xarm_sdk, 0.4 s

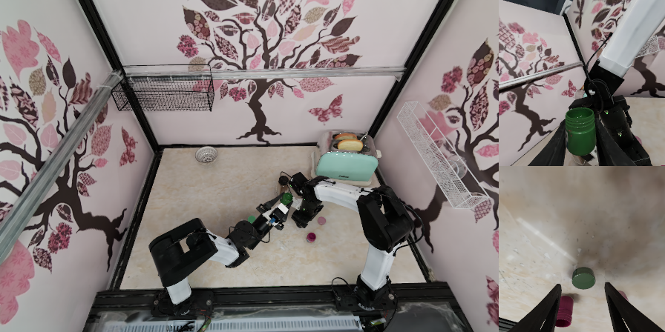R 284 -151 29, -2 -1 -100, 70 -71 0, 61. L 258 -48 245, 66 -70 26, -61 -70 -36, 32. Camera -125 74 890, 64 -1 -77, -2 -100 -1
right.set_servo_cartesian([284.4, -151.4, 28.9, -179.8, 1.2, 44.6])
right.set_gripper_position(575)
left.set_servo_cartesian([258.3, -47.9, 244.9, -54.9, -63.6, -169.0])
left.set_gripper_position(305)

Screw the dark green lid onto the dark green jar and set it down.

right.set_servo_cartesian([287.1, -150.9, 16.4, -179.8, 0.6, 44.6])
right.set_gripper_position(580)
left.set_servo_cartesian([258.4, -48.0, 245.0, -54.9, -63.6, -169.0])
left.set_gripper_position(190)
